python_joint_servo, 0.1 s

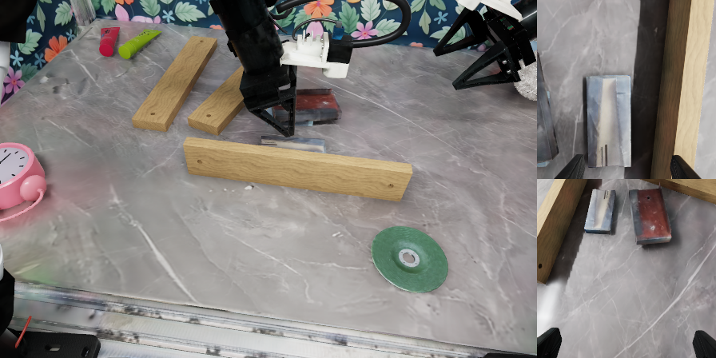R joints -8 127 113 -84 -47 -104, 418 -242 140, -1 74 -67, 100 4 3, 92. L joints -34 117 97 -57 21 55, 335 9 93, -4 -40 -92, -100 3 3, 63. Camera -104 28 419, 69 1 -73, 4 -100 2
right.servo_j([-0.137, 2.212, 1.980, -1.461, -0.820, -1.807])
right.gripper.move(0.092)
left.servo_j([-0.587, 2.047, 1.698, -0.999, 0.375, 0.964])
left.gripper.move(0.063)

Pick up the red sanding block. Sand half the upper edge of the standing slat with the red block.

right.servo_j([-0.032, 2.218, 1.944, -1.290, -0.833, -1.676])
right.gripper.move(0.093)
left.servo_j([-0.300, 1.808, 1.340, -0.963, 0.666, 1.319])
left.gripper.move(0.062)
